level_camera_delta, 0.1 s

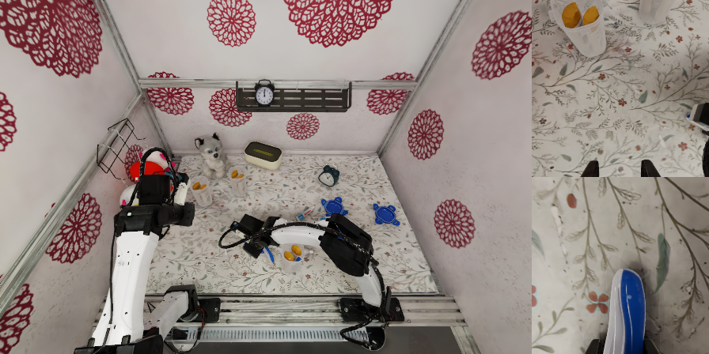R -54 862 353, -29 94 17, 52 0 85, 23. L -250 616 370, 8 82 57, 99 0 -14, 26. Camera 879, 0 77 64, 100 0 0

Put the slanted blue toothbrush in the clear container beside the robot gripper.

R501496499500500499496 L502498503505505504518
